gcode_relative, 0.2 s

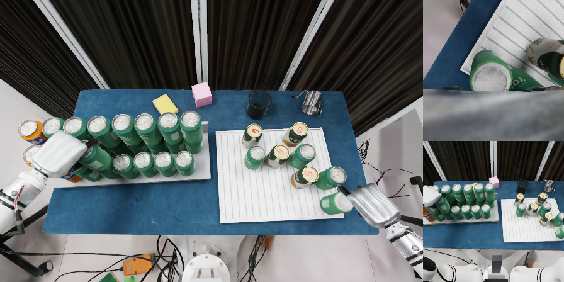R 294 -443 152, 11 8 -99, 79 59 13, 85, tips -28 78 137, -35 147 143, -42 84 99, -60 84 95, -65 80 62. L 401 343 249, 21 -17 -96, 75 -61 27, 64, tips 18 83 133, 32 137 144, 34 83 89, 46 79 72, 62 74 65. Camera 198 -12 861, 38 0 -93, 1 -100 0

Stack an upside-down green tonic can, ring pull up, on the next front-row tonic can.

T1 G91 G1 X0.0 Y0.0 Z0.0 A0.0 B0.0 C0.0 S92.4
T2 G91 G1 X-0.7 Y-0.8 Z-0.7 A0.0 B0.0 C0.0 S23.3
